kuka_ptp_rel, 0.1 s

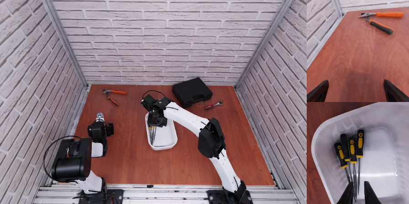R joints 46 133 122 -67 8 52, 363 44 85, 23 5 -97, -10 -99 -8, 15. L joints 6 91 21 41 -13 6, 371 373 55, 83 30 -47, 24 -95 -19, 85. Camera -118 66 886, 63 0 -78, 0 -100 1

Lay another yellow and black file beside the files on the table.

R: PTP_REL {A1 -0.11, A2 0.01, A3 -0.68, A4 0.66, A5 -0.18, A6 -0.01}
R: GRIP(14.8)
